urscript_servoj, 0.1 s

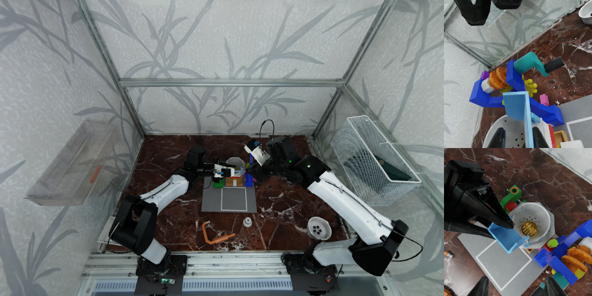R joints 37 79 85 -50 -4 -7, 294 -65 290, 51 49 -71, 70 -71 1, 49. L joints -24 91 58 7 49 62, 330 8 218, 21 -93 -29, -77 3 -63, 21. Camera -111 61 894, 64 -1 -77, -1 -100 0
servoj([0.6484, 1.3836, 1.4791, -0.8747, -0.0773, -0.1190]) # right
rq_move(120) # right
servoj([-0.4267, 1.5821, 1.0059, 0.1289, 0.8622, 1.0738]) # left
rq_move(197) # left

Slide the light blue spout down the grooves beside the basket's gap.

rq_move(119) # right
servoj([-0.4252, 1.5956, 1.0080, 0.1205, 0.8646, 1.0785]) # left
rq_move(255) # left
